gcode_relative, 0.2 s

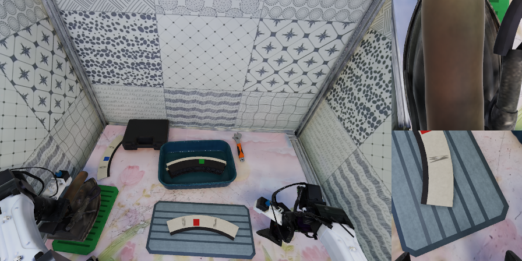R 185 -227 121, 22 57 -79, 93 -37 -1, 78. L 174 454 164, 28 2 -96, -3 -100 -3, 33. Camera -55 14 820, 69 1 -72, 4 -100 2

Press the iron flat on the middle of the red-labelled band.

T1 G91 G1 X-0.6 Y0.3 Z-0.2 A0.1 B-0.3 C0.1 S78.3
T2 G91 G1 X-0.8 Y-0.2 Z-0.9 A0.0 B0.1 C0.2 S0.0
